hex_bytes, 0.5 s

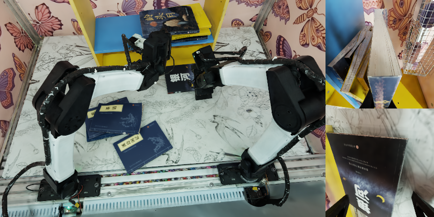R 146 674 496, -9 87 49, 14 50 -85, 93. L 4 492 593, 13 10 99, -1 -99 10, 13. Camera 710, 0 87 49, 100 0 0

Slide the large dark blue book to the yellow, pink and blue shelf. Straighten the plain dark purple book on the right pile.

8008008008008008000007A47FB819811804813FFF
